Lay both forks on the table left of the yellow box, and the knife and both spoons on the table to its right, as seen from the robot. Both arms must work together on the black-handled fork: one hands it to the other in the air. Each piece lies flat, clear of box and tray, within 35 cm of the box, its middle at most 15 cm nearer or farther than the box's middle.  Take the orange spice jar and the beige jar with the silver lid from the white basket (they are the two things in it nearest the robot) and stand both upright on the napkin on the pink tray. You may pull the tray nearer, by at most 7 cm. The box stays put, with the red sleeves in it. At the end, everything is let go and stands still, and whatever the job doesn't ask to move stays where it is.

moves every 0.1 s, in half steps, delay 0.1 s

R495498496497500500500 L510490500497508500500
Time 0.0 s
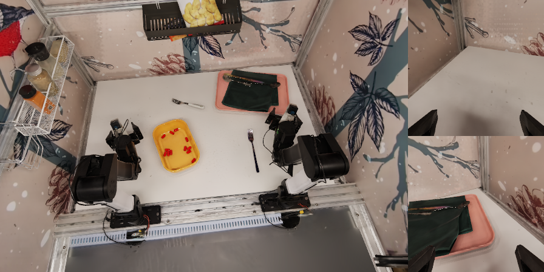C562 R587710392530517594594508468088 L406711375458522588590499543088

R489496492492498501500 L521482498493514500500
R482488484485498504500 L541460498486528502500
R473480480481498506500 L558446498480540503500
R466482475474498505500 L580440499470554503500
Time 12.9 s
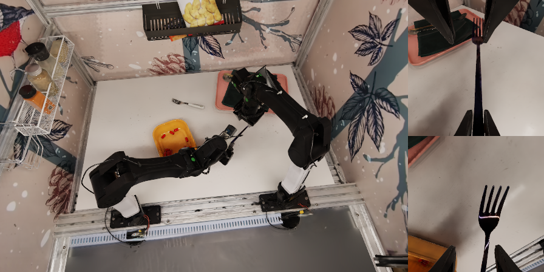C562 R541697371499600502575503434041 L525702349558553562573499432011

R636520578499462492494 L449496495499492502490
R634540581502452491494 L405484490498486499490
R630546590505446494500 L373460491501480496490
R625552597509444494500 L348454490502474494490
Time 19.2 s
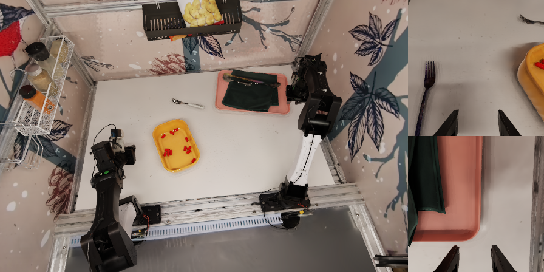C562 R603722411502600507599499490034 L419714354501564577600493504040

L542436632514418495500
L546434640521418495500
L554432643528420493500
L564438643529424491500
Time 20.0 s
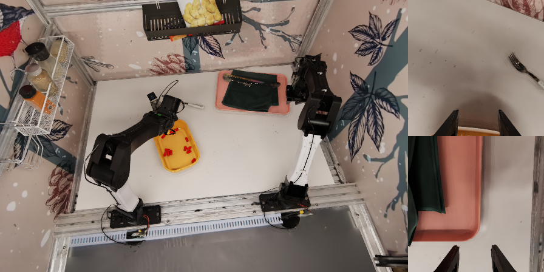C562 R603722411502600507599499490034 L452712394471572564585488552040

L566488596509446494500
L560496581507452498500
L544524569504460501500
L531546565505468504500
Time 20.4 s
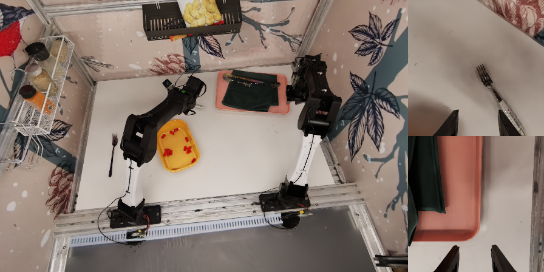C562 R603722411502600507599499490034 L467713412464573558571482568040

L512554548502476507500
L500548537504484508500
L492518521507488510500
L491490518512492507500
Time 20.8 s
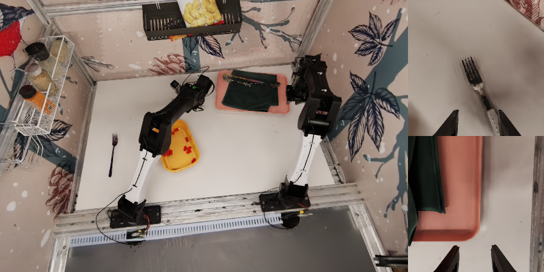C562 R603722411502600507599499490034 L472725419459576551565485575040

L493474520515492506500
L491474518515492506500
L493472520515492506500
L491476518515494506500
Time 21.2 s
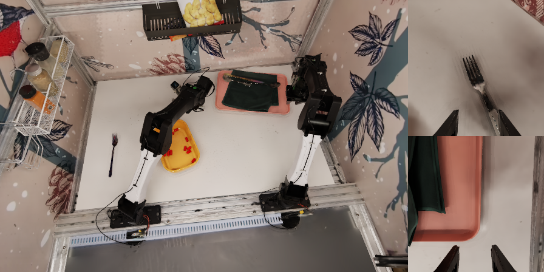C562 R603722411502600507599499490034 L472725419458576550564485575040

L493482517512494507500
L493492510508496506500
L497496508505498504500
hold
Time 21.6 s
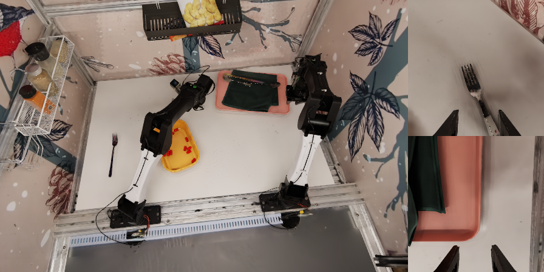C562 R603722411502600507599499490034 L471722421455572553563483576040

hold
hold
hold
hold
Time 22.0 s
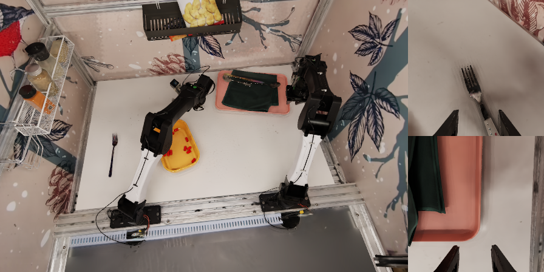C562 R603722411502600507599499490034 L470723421454571553563483576040

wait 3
L505518504503498502500
L507536508505498506500
L510550510507498508500
L510554510507498508500
L508546509505498506500
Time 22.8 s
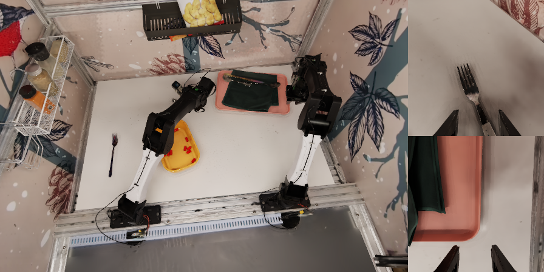C562 R603722411502600507599499490034 L471727423453569555563483576040

L504536508505496506500
L502528507504498505500
L504518508
L505512506
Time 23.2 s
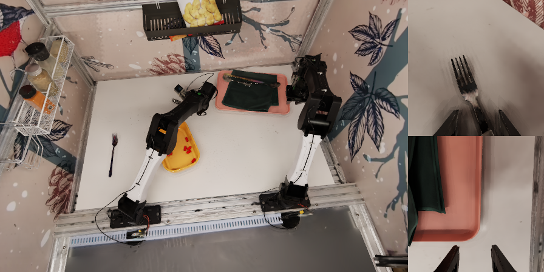C562 R603722411502600507599499490034 L472734424450567556562483576040

L504516505
L502516501
L501516498
L502516497
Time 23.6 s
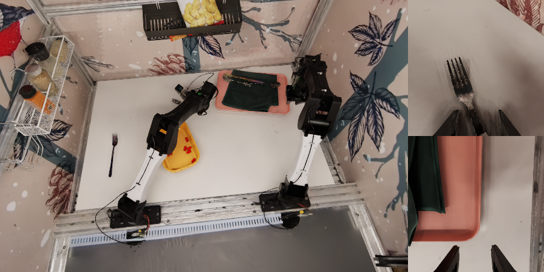C562 R603722411502600507599499490034 L472733425450565557562481576040

L501516496
L501516496
L502516494
L501516496
L501516496
L501516496
L501516496
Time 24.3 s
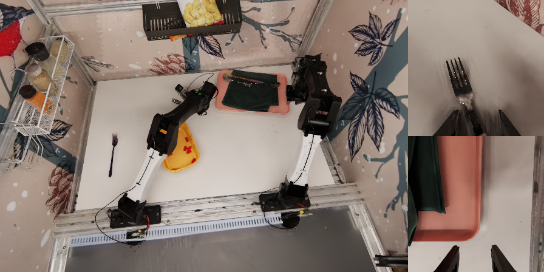C562 R603722411502600507599499490034 L472733425450565557562481576040

L501516496
L501514496
L501514496
L501516496496500499490
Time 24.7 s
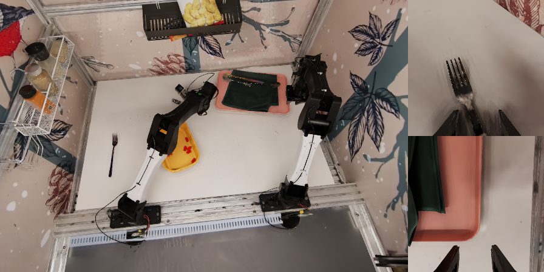C562 R603722411502600507599499490034 L472733425449565557562481576040

L501516496496500499490
L501516496497500498482
L504514495495500496487
L504514495496502495490
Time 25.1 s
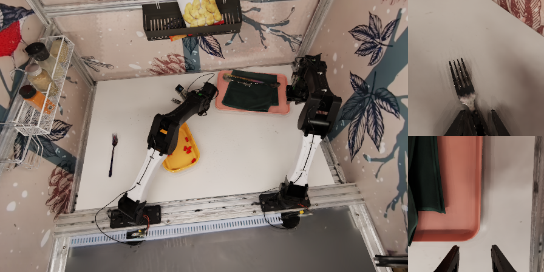C562 R603722411502600507599499490034 L472734425448563557562482576022

L504514495495502496500
L500514493492502497482
L500512490491502498484
L498512489490502500490
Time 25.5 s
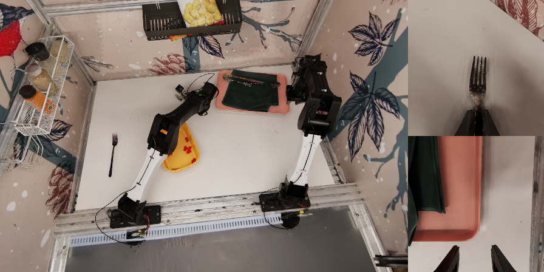C562 R603722411502600507599499490034 L473734427449563559561478576010

L499512487490502500490
L498512489490502500491
L498490486492502501491
L497470483492502501491
L495448479492502501491
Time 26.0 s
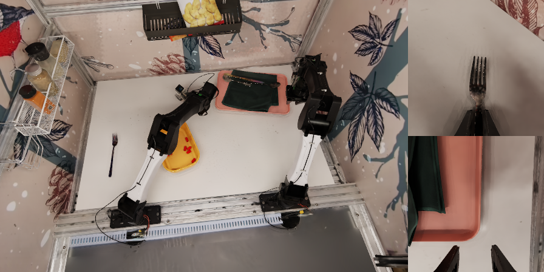C562 R603722411502600507599499490034 L473734426449563559561479576010

L493428475493502500491
L491410471500500497491
L490392473510500497491
L489372475521498495491
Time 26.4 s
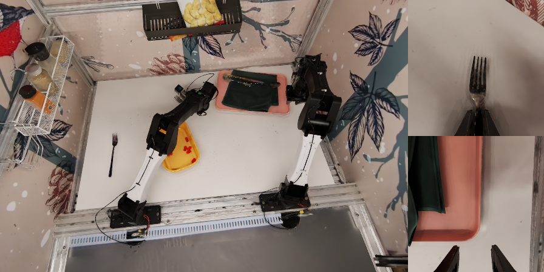C562 R603722411502600507599499490034 L472733422450568553563486577010

L490354483532498494491
L495342494540496492491
L498332503549496491491
L503344522550494489491
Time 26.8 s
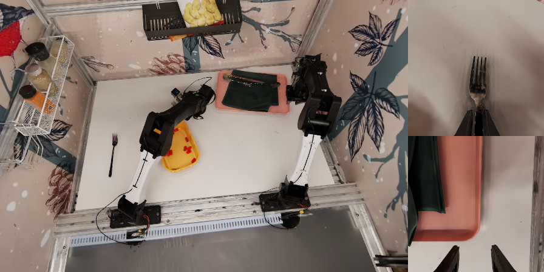C562 R603722411502600507599499490034 L469730412451572549564492576010

L505362531549494491491
L504378538545494493491
L502388534541492495491
L501386533541492495491
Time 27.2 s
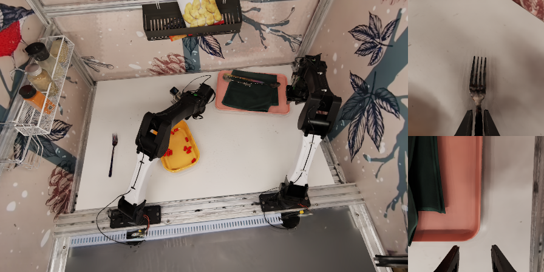C562 R603722411502600507599499490034 L469726411452571552564488576010

L502384534541492495491
L501388533540494497491
L497398528534494498491
L495424521526494502491
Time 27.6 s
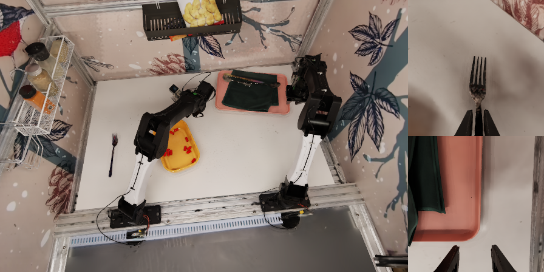C562 R603722411502600507599499490034 L470719413454568557563479575010

L491458513515494503491
L492490507506496505491
L494506501
L497510498
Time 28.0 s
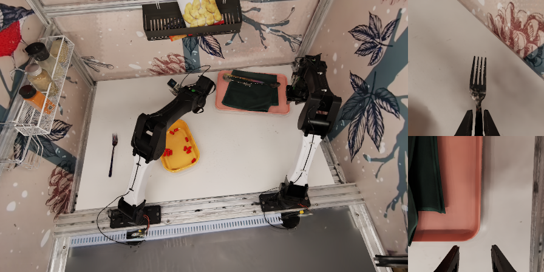C562 R603722411502600507599499490034 L470710416453562563561472574010

L500512497
L500514497
L500514497
L500512497
L500512497
L500512497
L500512497
L500512497
R504514518 L486498485496506502491
R509528539 L475482474496512502491
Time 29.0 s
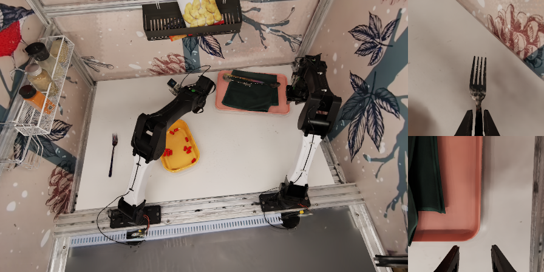C562 R603722411502600507599499490034 L469710415452561563561472574010

R511544550 L448456449495524504491
R510560544 L434412441504532498491
R507562525493500502500 L414394432509540494491
R503552512 L406400431512546494491
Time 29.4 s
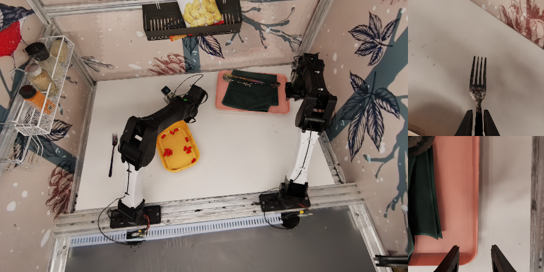C562 R605727420503600509599498489034 L459711403454565561569483570010

R502540504 L406430426510550497491
R500534503 L411456425506554499491
R500534503 L415472423503558502491
R501538498 L418476422503560502491
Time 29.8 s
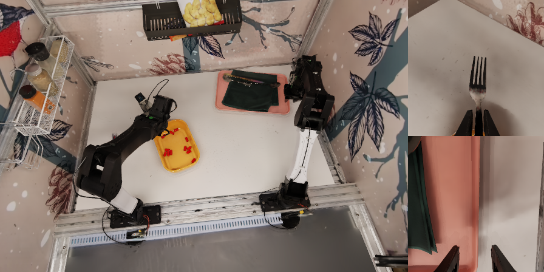C562 R605731421503600509599498489034 L438704386466565568580483557010

R499536494 L421484422505564504491
R499534492 L425496423505566504491
R499530492 L436526428504572505491
R499530492493500502500 L447550434504576505491
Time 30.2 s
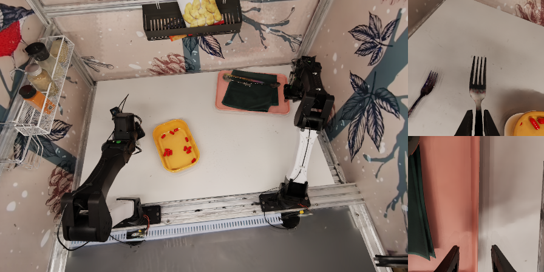C562 R605732422503600509599498489034 L418706368478567570589485542010

R499528492 L473574453505576506491
R499528492 L494580471511574505491
R499522492 L514562498518566506491
R499514494 L515544513522554507491
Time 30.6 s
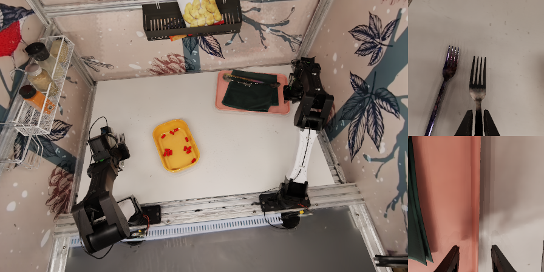C562 R605734421502600508599498489034 L407724354494574567596487524010

R500506497 L512518528527540507491
L508504533528530508491
L505494534527522507491
L504496525522516504491
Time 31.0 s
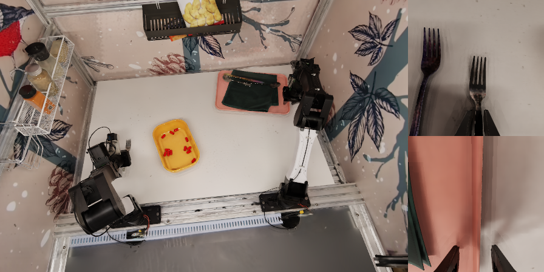C562 R605736421502600507599499490034 L408733354504572569599487508010

L505500516516512502491
L507504510511508498491
L508506506508508499491
L510508503505506496491
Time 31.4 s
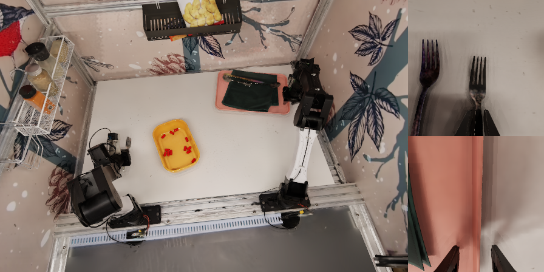C562 R605736421502600507599499490034 L407733357504568573599489504010

L510508500502506497491
L511508495501506496491
L511508495501506496491
L512508494499506494491
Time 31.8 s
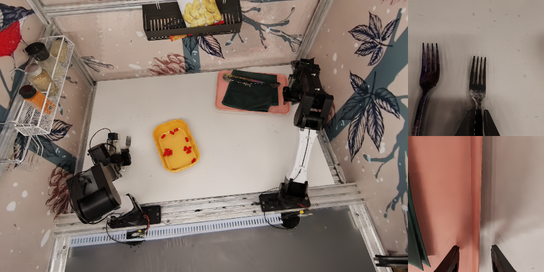C562 R605736421502600507599499489034 L407733358504566575599490504010

L512508494499506494491
L512508494499506494491
L512506494498506496522
L512506494498504496522
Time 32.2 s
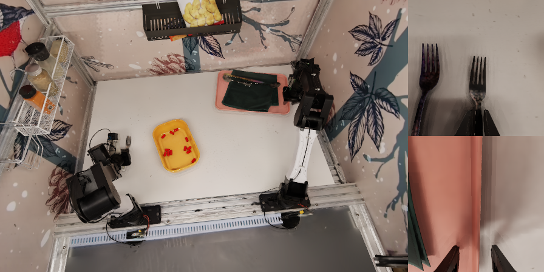C562 R605736421502600507599499489034 L407734358505566575599489503012

L511504495498504496517
L502502497
hold
L502502497
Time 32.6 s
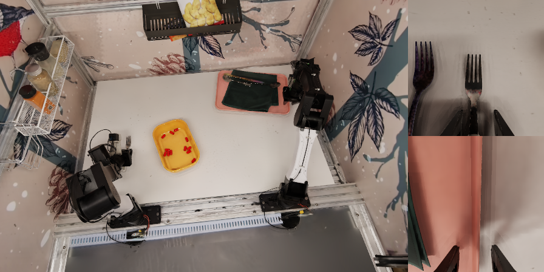C562 R605736421502600507599499489034 L408734357507566575599488501031

hold
hold
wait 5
R500500500501500498466
R500498500501500498466
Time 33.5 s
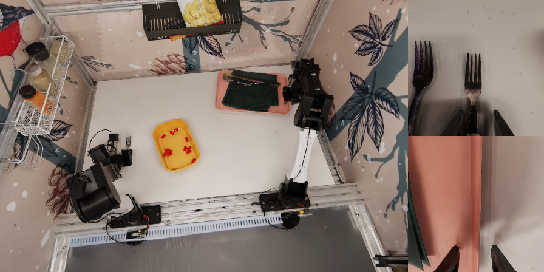C562 R605736421502600507599499489023 L408734357507566575599488501031

R502498501501500498488
R500496500501500498493
R500496500501500498493
R500496500501500498493
R498496499 L500480500
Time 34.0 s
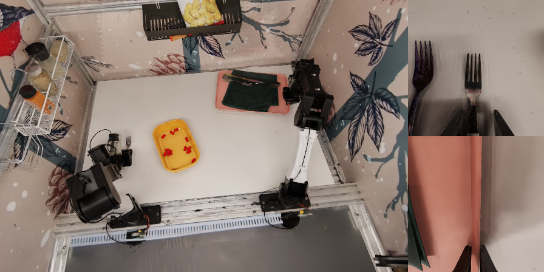C562 R605736421501600507599500489008 L408734357507566575599488501031

R496496495 L498458499
R495496489 L499424502
R495494486 L491390516506500505500
R495494484 L484358525513494509500
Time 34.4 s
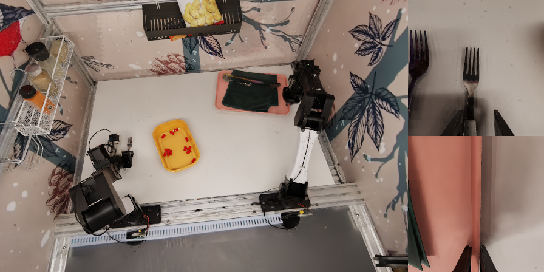C562 R604736420501600507599500489008 L410731354510570571599485502031

R495494484 L485348524515486511500
R496494482 L484336518515462516516
R494494481 L484322518520442520516
R494494481 L476312519524426525520
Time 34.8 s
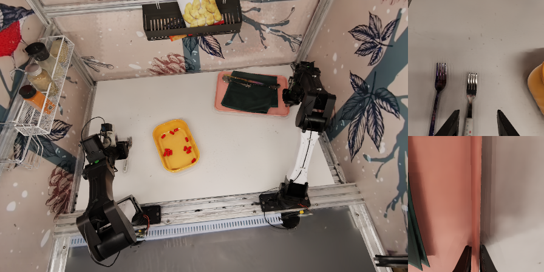C562 R604736417501600508599500488008 L411709356501567574599489508042

R493494480 L459306519528412526512
R493494480498496499493 L447302515531404528514
R491494478497494498493 L440298511534396528508
R489494477497494498493 L436290505538392530508
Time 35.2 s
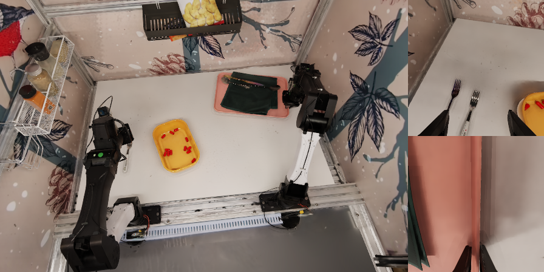C562 R603736415500600509599501487008 L414684359472560575593499536063

R489494477497494498493 L437286501542390531500
R488494479497494498493 L440298493540396530500
R489494482495494496493 L446314483540404530500
R489494485495494496493 L453358476533424526500
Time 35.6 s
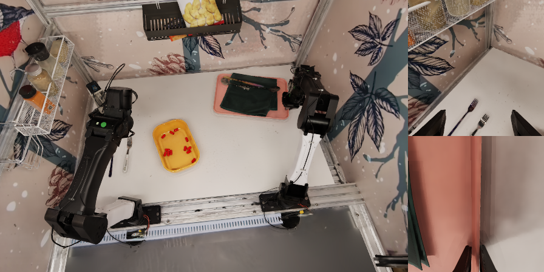C562 R602736413500600509599501487007 L410657364434547559569504572069

R491494488495494496493 L464394471526444522500
R491494488495494496493 L471434472520464517500
R491494488495494496493 L480450480519478511500
R491494488495494496493 L487460488518486509500
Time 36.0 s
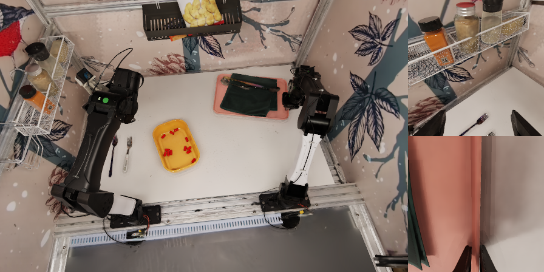C562 R602736412500600509599501487007 L406645362418537543549505587069

R493494490495494496493 L492460497518492506500
R494494491495494496493 L493460502518494506500
R497494490497496498493 L495460506519494504500
R502494491 L497466508516496505500
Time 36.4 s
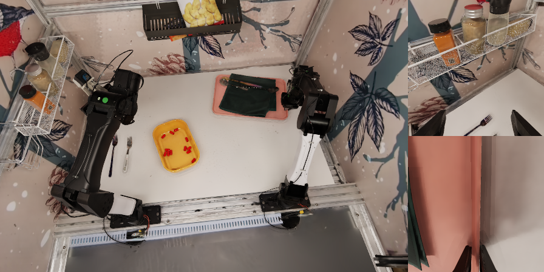C562 R601736412500600509599501488007 L405644360416536541546505589069

R504496491 L500478507513496502500
R505496494 L501490506509498502500
R505496494 L501496506
R505496494
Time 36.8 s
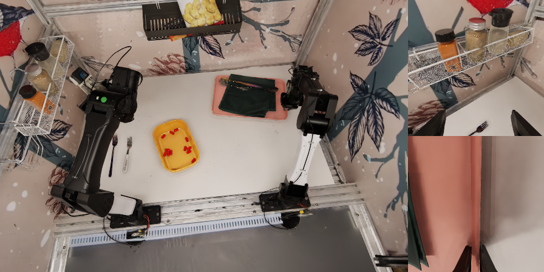C562 R600736412500600509599501489007 L405640361415531542544500590069

R504496495
R504498498
R504498501
R504500501 L500504497
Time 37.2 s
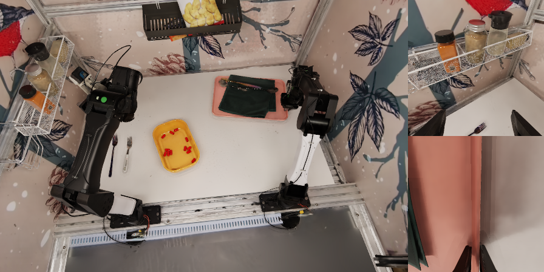C562 R600735411501600508599500489008 L405640361415531542544499590069

R504500501 L501504498
R504500501 L501504498
R504500501
hold
L501504498
hold
R502500501501500498529
R500500503501500498529
R498498506502502501521
R493494520508504506500
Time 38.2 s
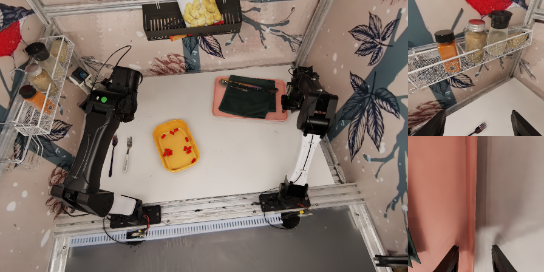C562 R602736409504600504600496492035 L405640361415531542544499590069

R492494521510504507500
R490494520510504507500
R491470518508504506500
R493444517506504505500
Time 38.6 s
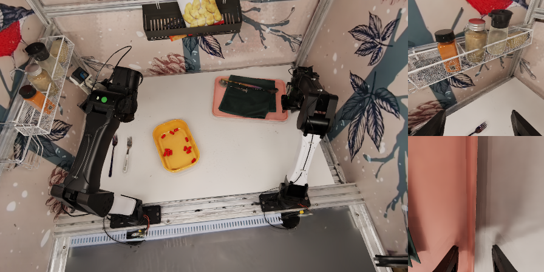C562 R602736409503600504600497492035 L405640361415531542544500590069

R481414523511494505500
R465396521515486506500
R420412531525460513496
R381434547535438516500
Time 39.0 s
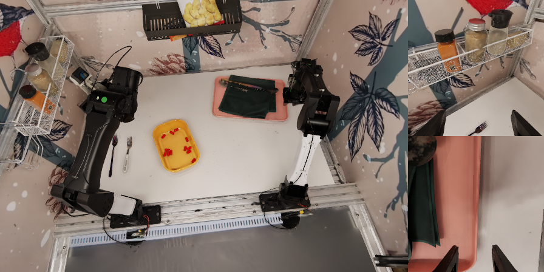C562 R600725413502599511600499494035 L405640361415531542544500590069

R355460562543420519495
R348482569546414522500
R350496576551412522500
R355498582555412523500
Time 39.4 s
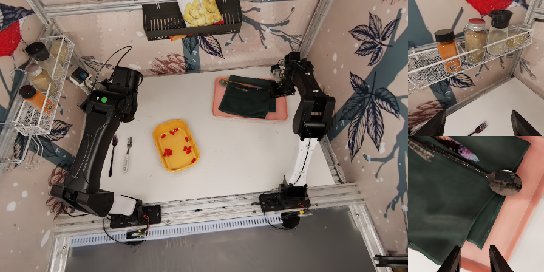C562 R579718420486595527595506530030 L405640361415531542544500590069

R353504586558410523500
R348512585559408524500
R352532580555412523500
R357544576552416521500
